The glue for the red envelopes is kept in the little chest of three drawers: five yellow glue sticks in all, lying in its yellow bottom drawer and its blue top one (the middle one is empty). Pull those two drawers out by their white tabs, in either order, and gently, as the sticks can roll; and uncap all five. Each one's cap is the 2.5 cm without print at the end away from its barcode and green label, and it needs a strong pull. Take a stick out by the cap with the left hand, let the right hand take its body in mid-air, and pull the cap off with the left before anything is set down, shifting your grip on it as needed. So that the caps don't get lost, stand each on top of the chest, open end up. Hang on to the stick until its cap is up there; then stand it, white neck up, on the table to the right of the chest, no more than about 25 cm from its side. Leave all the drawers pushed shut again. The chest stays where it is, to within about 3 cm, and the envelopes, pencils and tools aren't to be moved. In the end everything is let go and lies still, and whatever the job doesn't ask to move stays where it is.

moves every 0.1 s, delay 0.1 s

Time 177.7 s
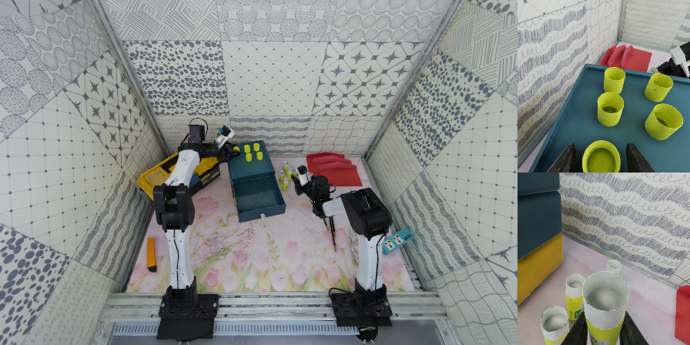C551 R542704410459524588589488545024 L472666417583536542545501411041

R503531504490509510490 L489499505500497502500
R502525503493507508490 L489490502
R499517501498503506490 L485477498
R497511501501501504490 L483465494
R496501501503499503490 L488473494
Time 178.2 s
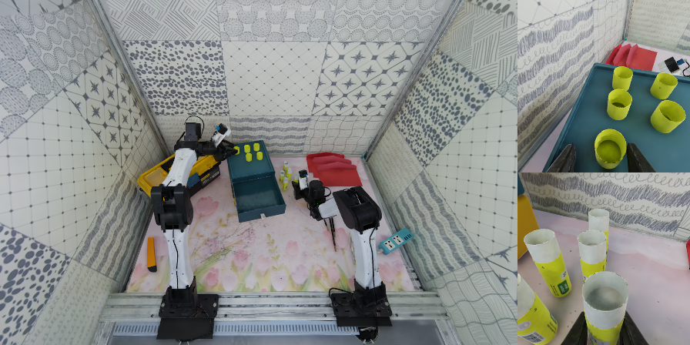C551 R544717411467533588594500535024 L466660418581537546548504412041

R496500500503499502490 L483480488498502500500
R496503498503498501490 L479486482495503499500
R496505498503498501490 L474482479496503498500
R496506498 L473479478497503498500
R496506497 L476480477497504497500
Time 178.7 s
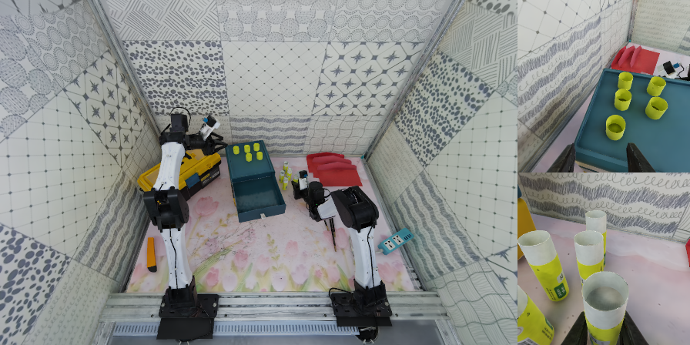C551 R544717412467530589594501535024 L455651414578539548550505414041

R497506496500498500523 L490487482497505497500
R497506495499498500523 L500497485496505496500
R497506495499498500520 L507504489495505496500
R497502496 L508504492496504496500
R497500496 L508500494498504497500
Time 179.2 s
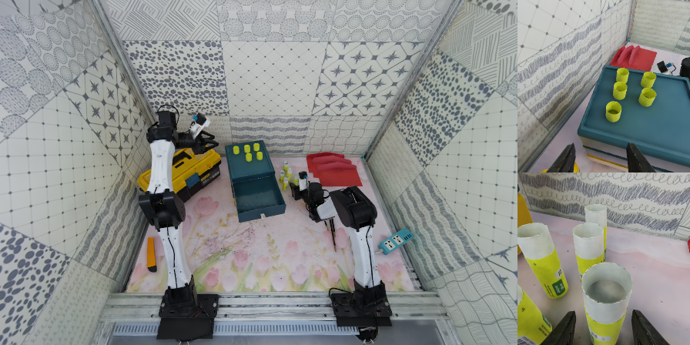C551 R544719412467531589594501535046 L450648411579539547550505413041

R498499497 L507499495498504497500
R499499498 L507498496499503497500
R498497499 L505498497499502498500
R498496500 L503499498
R502493492 L501496498
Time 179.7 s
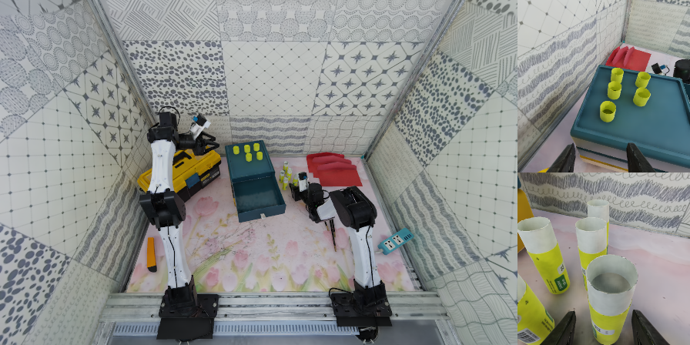C551 R544720411466531589593501535046 L451649410581538544548501412041

R505490486 L501496500
R507488484 L500498500
R506480488 L500498500
R506478492 L500498501
R505476495504500501500 L500498501
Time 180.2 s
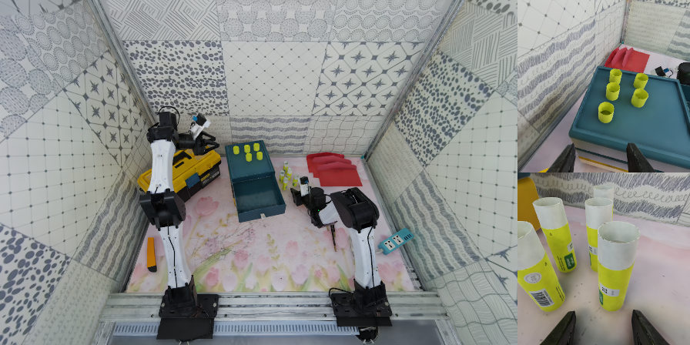C551 R545721404465534587593501536046 L451648410581538544547501412041

R505475497505500501500 L499498500
R504475498505500501500
R504475498505500501500
R505475498505501501500
R505476499505501501500
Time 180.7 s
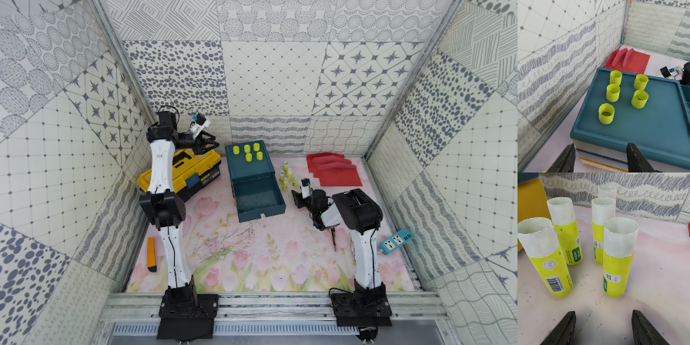C551 R546720401464534587593502537046 L451647410581538545547502412041

R504477502505501501500
R504479504505501501500
R504480505505501501500
R503480505504501501500
R503481505504501501500
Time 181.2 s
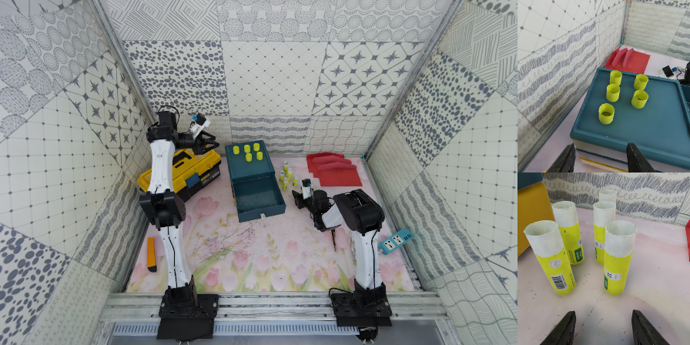C551 R546719400464534587593502537046 L451647410581538545547502412041

R503481505504501501500
R504484505503501500500
R503491503
R502498501
R500503500
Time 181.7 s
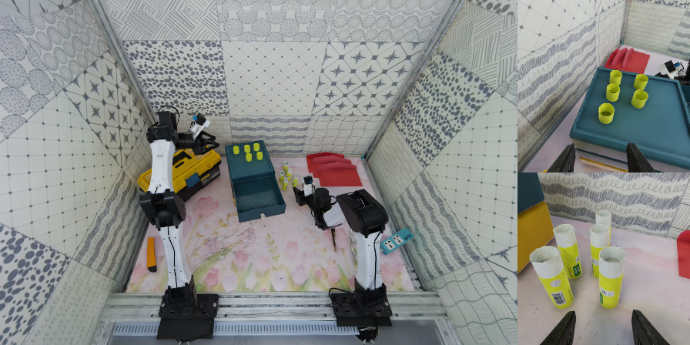C551 R547713401465529589593501537046 L451647410581538544547502412041

R500504500
R500503500
R500503500
hold
hold
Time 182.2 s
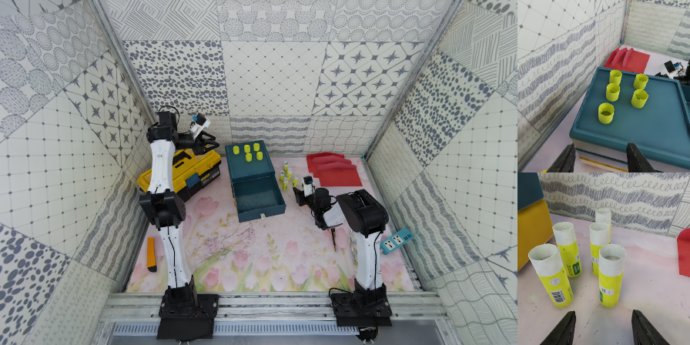C551 R547714401465531588593501537046 L451647410581538544547501412041

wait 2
R509487485500503500494
R518474469498505499494
R520468459498506499500
R518466462499507499500
R515477465498507498500
